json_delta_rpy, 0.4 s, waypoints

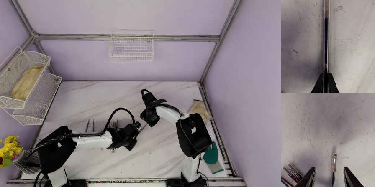R 348 -112 63, 18 19 -96, -61 -74 -26, 47. L 237 -20 31, 35 -27 -90, -64 -77 -2, 5. Camera -117 -57 906, 63 -2 -78, -1 -100 1

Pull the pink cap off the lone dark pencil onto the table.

{"right": {"position": {"x": -7.9, "y": -4.3, "z": -23.2}, "rotation": {"roll": -1.8, "pitch": 3.2, "yaw": -0.1}, "grip": 0.50}, "left": {"position": {"x": 5.1, "y": -7.7, "z": 13.4}, "rotation": {"roll": -2.5, "pitch": -1.5, "yaw": 0.1}, "grip": 0.00}}
